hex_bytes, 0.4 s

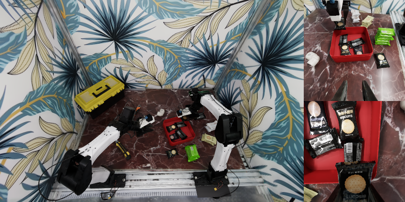R 268 794 483, -21 98 -3, -26 -3 97, 36. L 8 720 360, 83 54 15, 19 -1 -98, 22. Camera 895, 2 78 62, 100 -2 0

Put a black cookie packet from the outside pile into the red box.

8987EA88580A8027FE9C1800800800800800800BD9
